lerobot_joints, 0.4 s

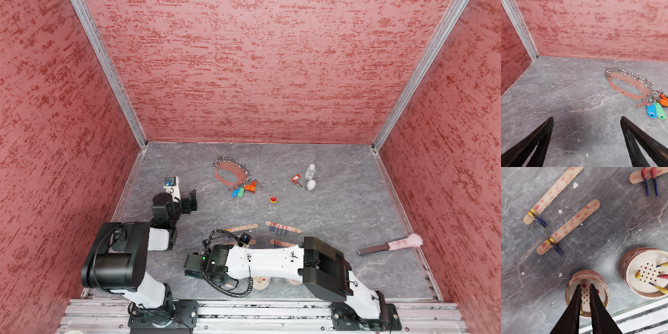R joints 80 129 102 -64 21 110, 132 103 47, 35 -9 -93, -47 -88 -9, 12. L joints 2 90 21 47 3 -4, 388 308 98, 93 -2 -37, 0 -100 7, 92. Camera -124 56 882, 63 -1 -77, 1 -100 1
{"right_j1.pos": 80.0, "right_j2.pos": 128.5, "right_j3.pos": 102.1, "right_j4.pos": -64.5, "right_j5.pos": 20.8, "right_j6.pos": 109.5, "right_grip.pos": 13, "left_j1.pos": 1.9, "left_j2.pos": 89.5, "left_j3.pos": 20.9, "left_j4.pos": 46.9, "left_j5.pos": 2.7, "left_j6.pos": -3.6, "left_grip.pos": 100}

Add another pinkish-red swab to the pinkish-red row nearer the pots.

{"right_j1.pos": 80.2, "right_j2.pos": 129.5, "right_j3.pos": 101.7, "right_j4.pos": -63.0, "right_j5.pos": 20.6, "right_j6.pos": 109.5, "right_grip.pos": 14, "left_j1.pos": 1.9, "left_j2.pos": 89.5, "left_j3.pos": 20.9, "left_j4.pos": 46.9, "left_j5.pos": 2.7, "left_j6.pos": -3.6, "left_grip.pos": 100}
